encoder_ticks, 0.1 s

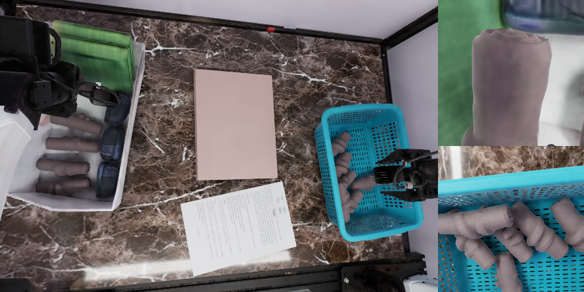R joints 11 98 92 -86 -13 -82, 290 -320 179, -7 22 -97, 100 0 -7, 66. L joints -1 119 102 -49 0 100, 498 396 106, 38 0 -92, -91 18 -38, 44. Camera 289 202 702, 13 -22 -97, -2 -98 22
2175,3160,3098,1067,1903,1119,66,2037,3397,3208,1493,2045,3183,44

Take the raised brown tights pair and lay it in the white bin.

2132,3125,3040,1090,1994,998,66,2049,3474,3205,1508,2009,3186,0
